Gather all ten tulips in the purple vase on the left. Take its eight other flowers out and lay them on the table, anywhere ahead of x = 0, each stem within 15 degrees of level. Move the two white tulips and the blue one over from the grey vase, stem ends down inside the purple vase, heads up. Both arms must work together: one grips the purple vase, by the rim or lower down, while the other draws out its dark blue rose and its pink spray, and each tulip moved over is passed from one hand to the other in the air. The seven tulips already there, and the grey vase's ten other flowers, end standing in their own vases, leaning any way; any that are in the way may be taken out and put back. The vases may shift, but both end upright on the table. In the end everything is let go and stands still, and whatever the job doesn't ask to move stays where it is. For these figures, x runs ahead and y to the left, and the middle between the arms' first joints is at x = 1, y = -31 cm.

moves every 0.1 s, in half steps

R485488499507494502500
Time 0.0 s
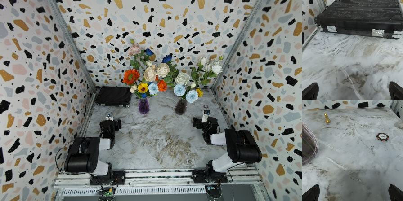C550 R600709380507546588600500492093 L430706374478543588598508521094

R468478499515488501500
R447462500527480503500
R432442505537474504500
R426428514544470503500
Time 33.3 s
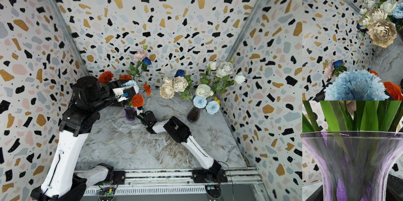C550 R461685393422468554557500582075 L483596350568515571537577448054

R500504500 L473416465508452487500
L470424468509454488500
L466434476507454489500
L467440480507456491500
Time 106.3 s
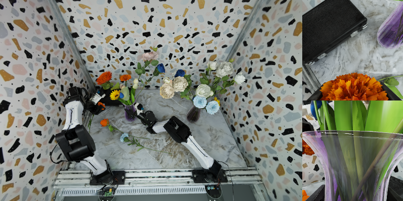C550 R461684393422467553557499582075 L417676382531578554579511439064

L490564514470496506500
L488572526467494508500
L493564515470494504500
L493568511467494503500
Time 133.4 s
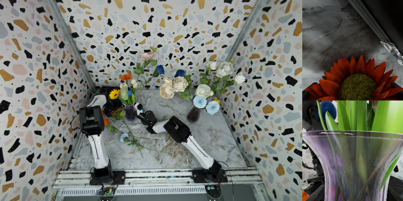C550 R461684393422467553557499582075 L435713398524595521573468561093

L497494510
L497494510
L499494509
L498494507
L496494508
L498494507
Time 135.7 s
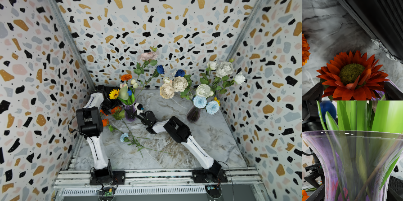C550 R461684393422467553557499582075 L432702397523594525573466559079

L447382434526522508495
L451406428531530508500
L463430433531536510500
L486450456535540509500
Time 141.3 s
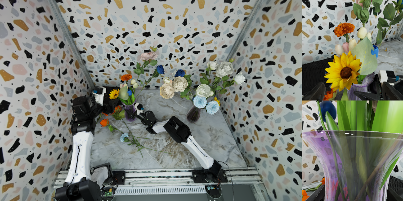C550 R461684393422467553557499582075 L448639371542522588591494458075

L478512510491434480500
L473512508493434479500
L473506508494434479500
L470504506496434478500
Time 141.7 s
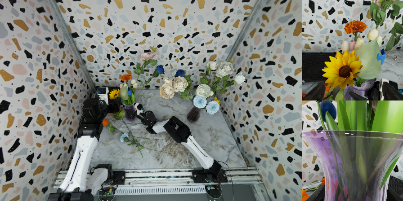C550 R461684393422467553557499582075 L450640372523524594597483481075

L470504504499434479500
L468504501499434479500
L468502499501434480500
L470504498501434480500
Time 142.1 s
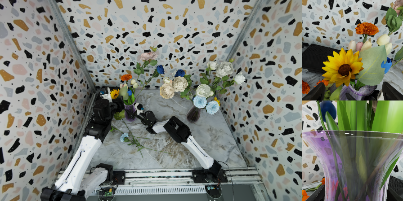C550 R461684393422467553557499582075 L452641373502525597596473504075

L471502497503432480500
L473496497506432481500
L472490493508432480500
L467490491508444487500
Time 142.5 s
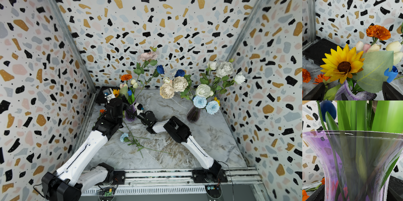C550 R461684393422467553557499582075 L455642374482527595590465527075

L468492488508446487500
L474494486508446487500
L478494487507452489500
L482498485506456492500
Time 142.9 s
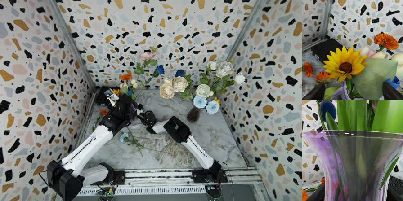C550 R461684393422467553557499582075 L455641375466526590580458543075

L479500482504456492500
L478498485503464497500
L478500485502474499500
L474502482501482504500
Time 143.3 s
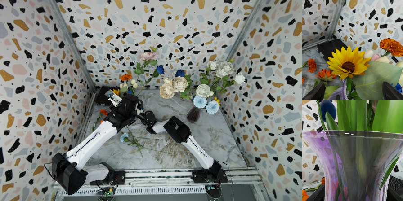C550 R461684393422467553557499582075 L455642375456527586572453552075

L479498484502486506500
L482496485500490506500
L483496487500490506500
L486496490500492506500
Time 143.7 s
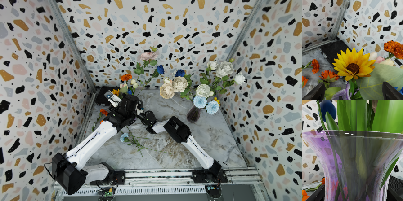C550 R461684393422467553557499582075 L453642374452527584570454554075

L491496493501494504500
L496496495
L499498496
hold
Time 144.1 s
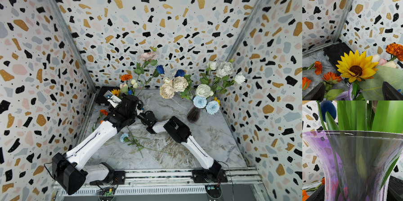C550 R461684393422467553557499582075 L452641373450525583570455556075

hold
hold
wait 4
L494506519498502501500
L484508538
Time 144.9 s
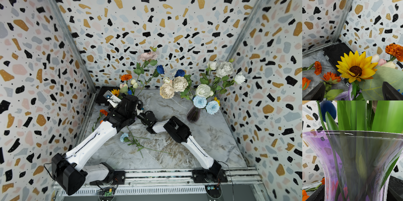C550 R461684393422467553557499582075 L451641373450525583570455556075

L480512550
L483516553497504503500
L492520550497508503500
L497520544497508503500
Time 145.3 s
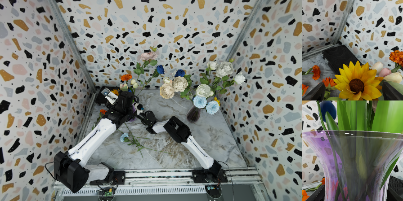C550 R461684393422467553557499582075 L447641379449525582569455556075

L501518532496508501500
L502518529496506501500
L501518527496506501500
L496518529
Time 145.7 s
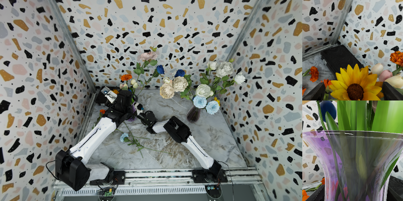C550 R461684393422467553557499582075 L446642381450525583570455556075

L494518530
L496518529
L499518526
L501516521
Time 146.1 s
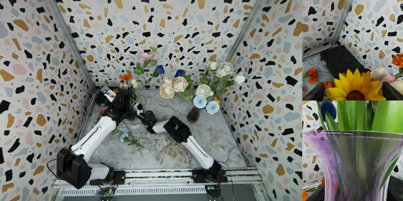C550 R461684393422467553557499582075 L445643384450526583570455556075

L502514518
L504514516
L503514514
L501514515
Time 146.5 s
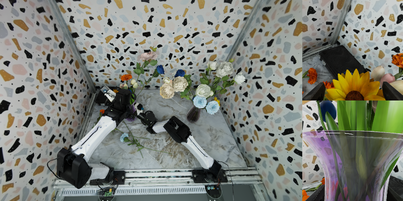C550 R461684393422467553557499582075 L445643384451526583570455555075

L503514514
L502514512
L502510506
L501506502
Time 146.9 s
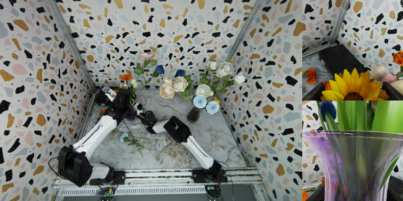C550 R461684393422467553557499582075 L446644386452526583571456555075

hold
hold
L498500501500500500495
L498500501500500500495
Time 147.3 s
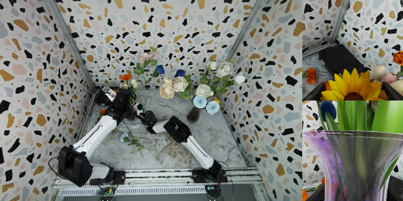C550 R461684393422467553557499582075 L446644386452526584571456555072

L498500501500500500490
L500500500500500500490
L500500500500500500490
L498500501500500500490
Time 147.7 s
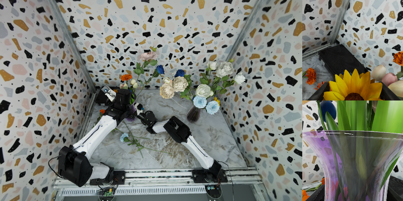C550 R461684393422467553557499582075 L445644386452526584571456555063

L500500500500500500495
L500500500500500500495
L500500500500500500495
L500500500500500500505
L501474497501500504500
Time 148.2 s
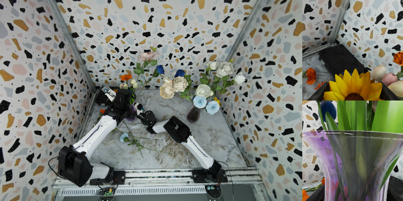C550 R461684393422467553557499582075 L445644386452526584571456555063

L502448495503500508500
L496408484506502511500
L491372476508504510500
L482356462511504507500
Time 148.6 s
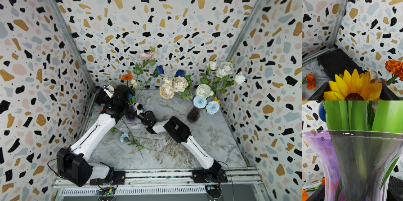C550 R461684393422467553557499582075 L445634386452523585574458553063

L475350449512504504500
L470354441512506504500
L468362439512508504500
L475370437511512507500
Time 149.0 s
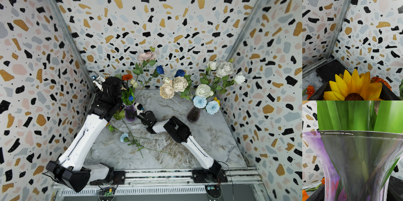C550 R461684393422467553557499582075 L441612379454515588575455547063

L485374435512516509500
L506378434511518517500
L522380432510520522500
L535384432508520529500
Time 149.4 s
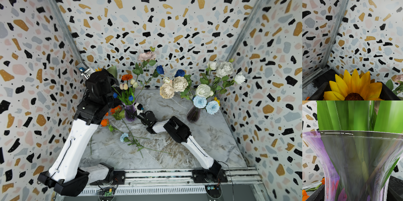C550 R461684393422467553557499582075 L442592370461505592582456537063

L541384432509522531500
L536388430508518533500
L534390428508516535500
L504446433494506532500
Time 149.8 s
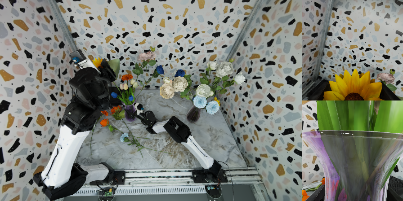C550 R461684393422467553557499582075 L450573359474493596591465523063

L471502436478498527500
L462528454476492521500
L456548461472492512500
L452564466470490504500
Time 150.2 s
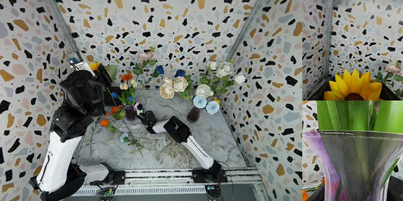C550 R461684393422467553557499582075 L445576354472501596593477528063

L448576468468490499500
L460586476469492490500
L471592485468496482500
L483596493469498479500
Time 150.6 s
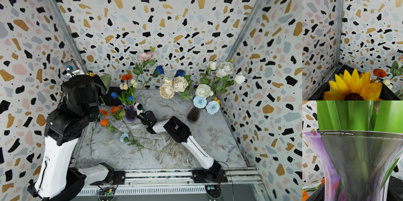C550 R461684393422467553557499582075 L438588351465516592591480537063

L490600501468498477500
L495604504468498475500
L494594500472498474500
L494592500473496472500
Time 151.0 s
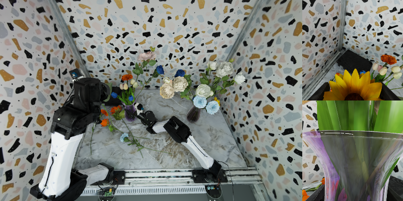C550 R461684393422467553557499582075 L436603353465535587587479544063

L494592500475496471500
L496588499475496471500
L496588499475498471500
L496586499475498471500
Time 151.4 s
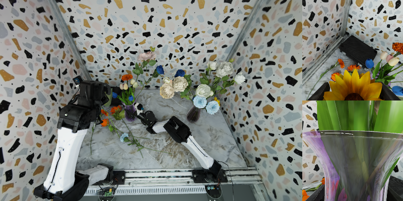C550 R461684393422467553557499582075 L434618355467551579583476551063

L498584501475498473500
L500584500475496473500
L501584502477496472500
L499584504475496473500
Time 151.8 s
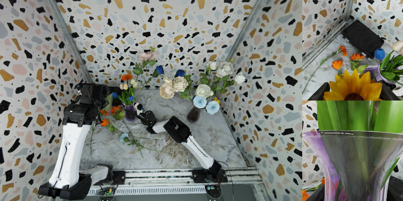C550 R461684393422467553557499582075 L432632356471565570578474557063

L499586504475496473500
L500586506475494473500
L499584504477494472500
L498582507479494471500
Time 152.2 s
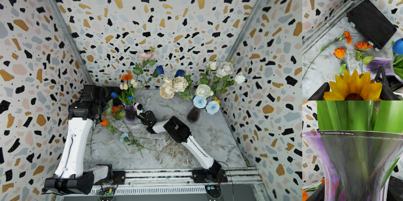C550 R461684393422467553557499582075 L430647356477579557573475564063

L496580508479494471500
L498576511482494473500
L498578513480492473500
L498580511480492473500
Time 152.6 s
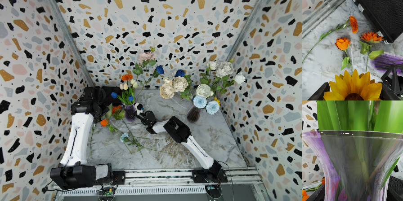C550 R461684393422467553557499582075 L428661357485588545567475570063

L498578511480492473500
L497578510480492473500
L497578510480492473500
L497578510480492473500
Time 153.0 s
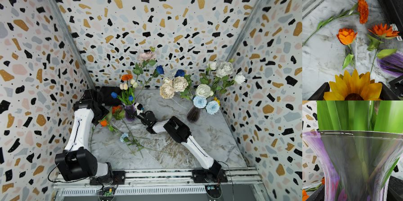C550 R461684393422467553557499582075 L426674359495594533561477576063

L500580511478492474500
L500582513478492474500
L501576510479492476500
L516572520477486477500
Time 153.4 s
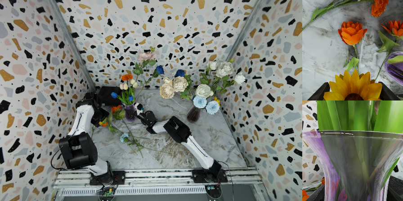C550 R461684393422467553557499582075 L424688361504598521555480581063

L530566530475482479500
L536556536476482481500
L546544545480480486500
L552536549483476487500
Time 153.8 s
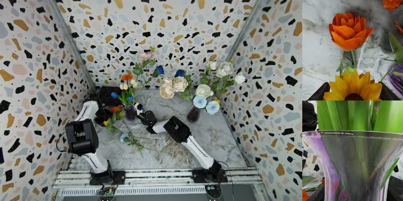C550 R461684393422467553557499582075 L428700367511599508547487587063

L553532547483476489500
L539540531487478492500
L524540515490482495500
L516536503492486496500
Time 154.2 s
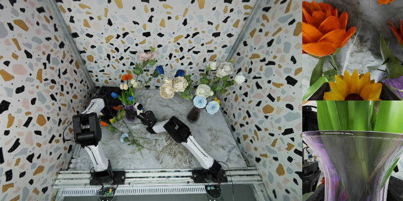C550 R461684393422467553557499582075 L434706374513599506541489591063

L512536498492490496500
L512528492492494496500
L511524490492496496500
L511522490492496496500
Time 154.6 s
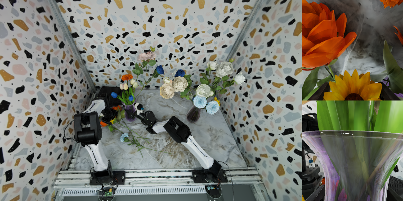C550 R461684393422467553557499582075 L434710375514599507539489591063

L510522488490496497500
L510526486490496497500
L509526484490496497500
L509526484490498497500
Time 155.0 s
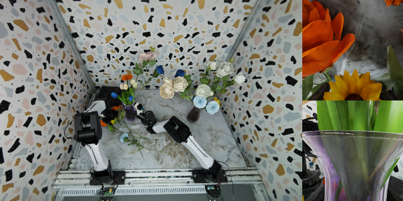C550 R461684393422467553557499582075 L434713375515599508538487592063

L508524482489498500500
L507520483489498500500
L506518481489498500500
L504516482488498502500
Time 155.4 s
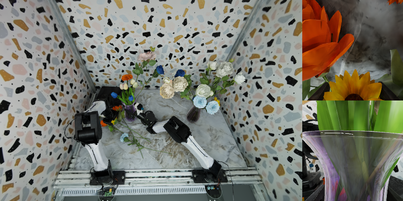C550 R461684393422467553557499582075 L435714376516598508538486592063

L504514482488498502500
L503514480488498502500
L501512480488498502500
L500508483490500501500
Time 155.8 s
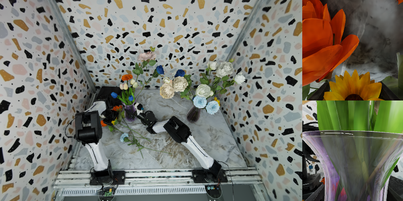C550 R461684393422467553557499582075 L435715375516599506536489592063

L501504485492500503500
L500500489
L500500489
L500500489
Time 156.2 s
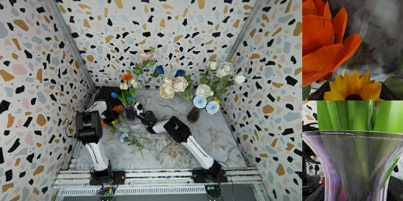C550 R461684393422467553557499582075 L435715375514599505537490592063

L500500489
L501500491
L501500491
L503500490
L503500490
L502500493
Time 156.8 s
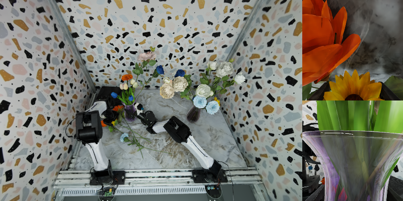C550 R461684393422467553557499582075 L435715374514599504537491592063

L502500495
L501500497
L501500497
hold
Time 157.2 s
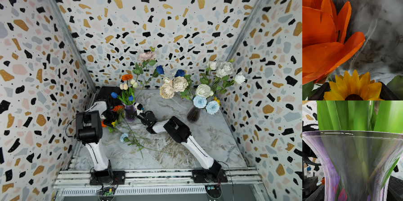C550 R461684393422467553557499582075 L435716371515599500537494593063

L501498508
L498492524510500499500
L497492529513500500500
L497492529511500500500
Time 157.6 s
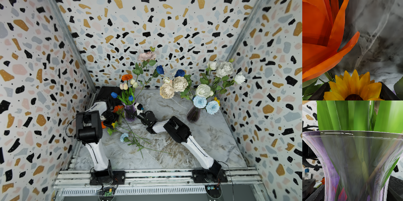C550 R461684393422467553557499582075 L436716370515599498537496593063

L499492526511500500500
L499492526511500500500
L499494522508500499500
L499494515506502500500
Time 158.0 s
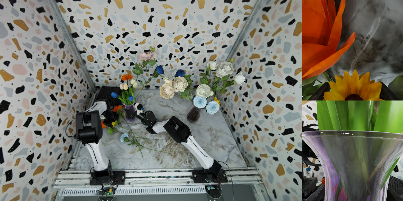C550 R461684393422467553557499582075 L435716372515599502537493593063

L499496509
hold
L502502493
L502502493
L502502493
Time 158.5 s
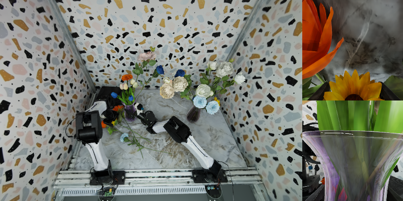C550 R461684393422467553557499582075 L435715374514599504537491592063

L502502493497500499520
L502502493497500499520
L502502493497500499513
L500502489
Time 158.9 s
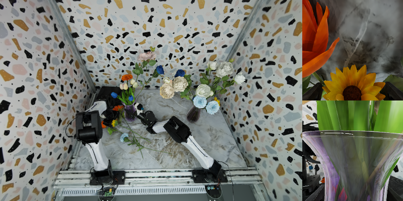C550 R461684393422467553557499582075 L435715374515599505538490592082

L499502490
L499502490
L499502492
L499502492
L499502492
L500502494
